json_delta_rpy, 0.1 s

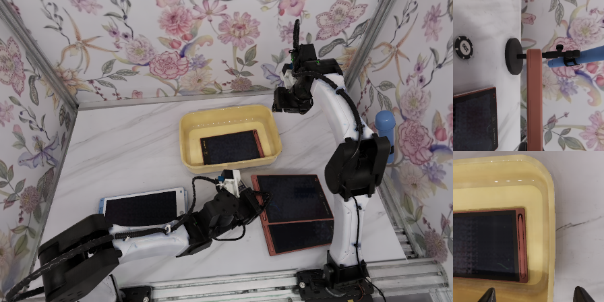R 492 -227 188, 35 21 -91, 3 -98 -22, 50. L 211 -136 160, 47 -84 -27, 1 -31 95, 5. Camera -84 -14 847, 55 -3 -84, -8 -100 -2

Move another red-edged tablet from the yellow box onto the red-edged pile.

{"right": {"position": {"x": 0.0, "y": 0.2, "z": 0.3}}, "left": {"position": {"x": -8.6, "y": -4.5, "z": -7.5}, "grip": 0.00}}
